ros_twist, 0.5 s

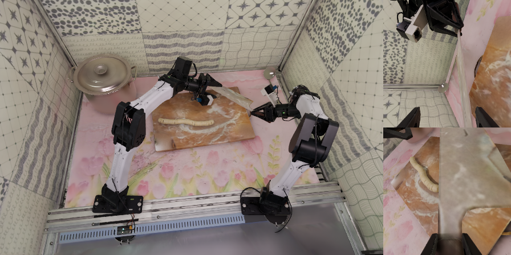R 374 -278 148, 28 81 -51, 73 -53 -44, 27. L 436 -98 214, 2 -94 -33, -30 31 -90, 58. Camera -185 20 944, 51 -1 -86, 1 -100 2

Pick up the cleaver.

right_twist: {linear: {x: -0.016, y: 0.018, z: 0.027}, angular: {x: 0.02, y: 0.03, z: -0.04}}
right_gripper: {position: 0.000}
left_twist: {linear: {x: 0.000, y: 0.000, z: 0.000}, angular: {x: -0.01, y: 0.00, z: 0.00}}
left_gripper: {position: 0.060}
